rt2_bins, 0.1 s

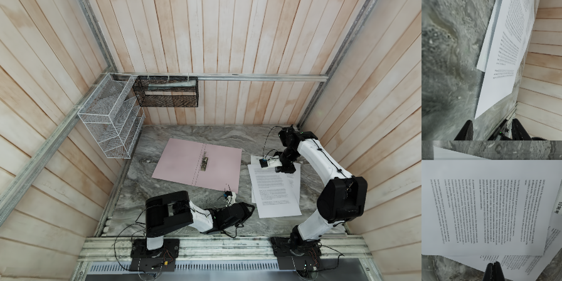R 297 -262 143, 1 8 -100, 100 6 1, 0. L 144 -121 50, 40 -78 -47, 22 -41 88, 38. Camera -126 72 876, 65 -1 -76, -1 -100 1

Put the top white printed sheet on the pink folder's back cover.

0 128 128 128 128 128 127 255 128 128 128 128 128 128 152
